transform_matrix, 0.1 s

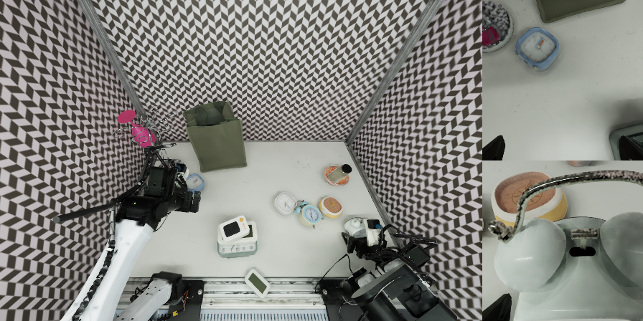R 188 -389 31, 80 10 -59, 11 -99 -2, 92. L 264 268 210, 55 -8 -83, -15 -99 0, 93. Camera -42 65 794, 63 1 -78, 0 -100 -1
right matrix: 0.585 0.109 0.804 0.188 0.050 -0.994 0.098 -0.389 0.810 -0.017 -0.587 0.031; gripper: 0.092
left matrix: 0.822 -0.146 0.551 0.264 -0.120 -0.989 -0.083 0.268 0.557 0.002 -0.831 0.210; gripper: 0.093

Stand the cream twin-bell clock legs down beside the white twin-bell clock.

right matrix: 0.552 0.135 0.823 0.183 0.073 -0.991 0.114 -0.391 0.831 -0.003 -0.557 0.055; gripper: 0.093
left matrix: 0.821 -0.146 0.552 0.265 -0.120 -0.989 -0.083 0.267 0.558 0.002 -0.830 0.210
